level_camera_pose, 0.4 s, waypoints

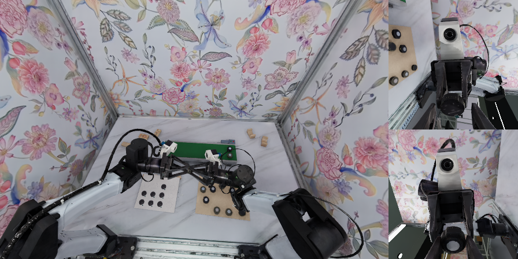R -11 570 286, -98 -14 17, -15 99 -4, 28. L -41 564 289, 99 17 -3, 16 -99 -1, 43. Camera 809, -1 76 65, 100 1 0
R497643321402486517485599496028 L490641322599517497516401499043

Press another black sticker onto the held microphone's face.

R497642321403486517485599496022 L485640322599517497517401499044
